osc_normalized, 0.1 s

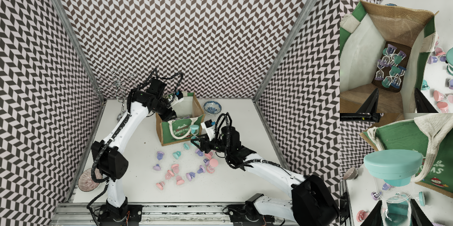R 291 -55 178, 46 81 -37, 67 -59 -45, 35. L 400 58 256, 33 -51 -79, -87 -49 -6, 52. Camera -112 62 883, 63 1 -77, 0 -100 -1

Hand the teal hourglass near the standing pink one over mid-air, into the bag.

[-0.002, 0.064, 0.057, 0.078, -0.063, 0.039, 0.61, -0.146, 0.010, 0.043, -0.103, 0.031, 0.006, -0.24]
